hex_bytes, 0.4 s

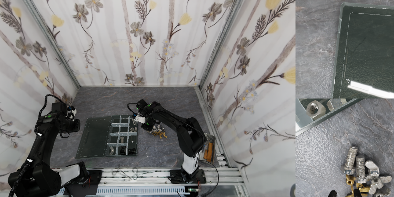R 0 788 401, -7 100 7, 43 -3 90, 17. L -441 725 366, -5 95 32, 99 0 16, 20. Camera 887, 0 77 64, 100 0 0

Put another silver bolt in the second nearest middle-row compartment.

7E686286D81083D862D32800800800800800800C96
